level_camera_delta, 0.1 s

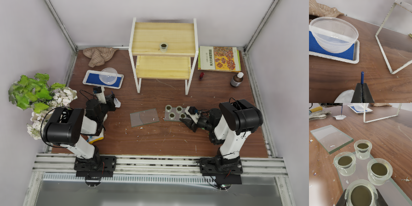R 136 924 388, -81 35 47, 50 1 86, 33. L -251 885 501, 28 34 90, 93 -32 -17, 2. Camera 949, -2 89 46, 100 2 0

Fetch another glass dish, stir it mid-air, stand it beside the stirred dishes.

R500501499500500500513 L500500500500500500498
